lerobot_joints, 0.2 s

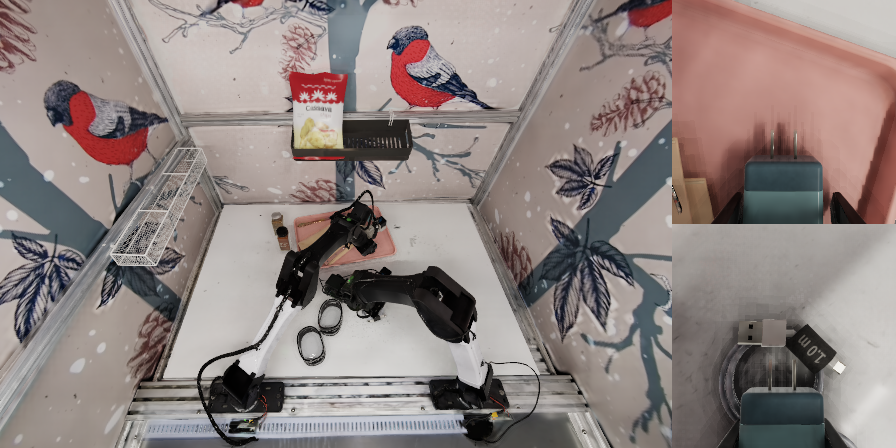R joints 54 120 78 -56 35 101, 277 -76 19, 40 -41 -82, -70 -72 2, 39. L joints -33 156 143 -49 14 22, 495 -74 21, 25 -45 -86, -86 -51 2, 52. Camera -122 56 887, 65 0 -76, -1 -100 -1
{"right_j1.pos": 54.5, "right_j2.pos": 119.8, "right_j3.pos": 78.1, "right_j4.pos": -55.5, "right_j5.pos": 35.1, "right_j6.pos": 100.7, "right_grip.pos": 42, "left_j1.pos": -33.1, "left_j2.pos": 155.9, "left_j3.pos": 143.1, "left_j4.pos": -49.2, "left_j5.pos": 14.0, "left_j6.pos": 22.3, "left_grip.pos": 56}

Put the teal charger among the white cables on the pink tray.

{"right_j1.pos": 54.6, "right_j2.pos": 120.0, "right_j3.pos": 78.5, "right_j4.pos": -55.9, "right_j5.pos": 34.9, "right_j6.pos": 100.7, "right_grip.pos": 37, "left_j1.pos": -32.9, "left_j2.pos": 153.5, "left_j3.pos": 143.0, "left_j4.pos": -50.4, "left_j5.pos": 14.1, "left_j6.pos": 22.5, "left_grip.pos": 56}
